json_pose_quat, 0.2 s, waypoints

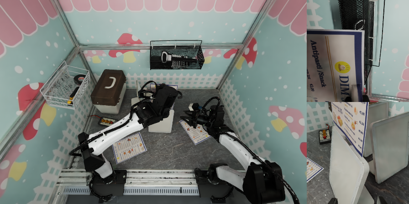R 301 -138 229, 48 84 -27, 87 -50 -1, 38. L 344 -4 429, 98 -8 -19, 19 -3 98, 8. Camera -119 48 881, 62 0 -78, 0 -100 0
{"right": {"position": [0.301, -0.138, 0.229], "rotation": [0.305, -0.693, -0.397, -0.519], "gripper": 0.038}, "left": {"position": [0.344, -0.004, 0.429], "rotation": [0.464, 0.574, 0.518, 0.433], "gripper": 0.008}}

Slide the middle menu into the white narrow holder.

{"right": {"gripper": 0.037}, "left": {"position": [0.343, -0.005, 0.430], "rotation": [0.467, 0.574, 0.514, 0.433], "gripper": 0.000}}
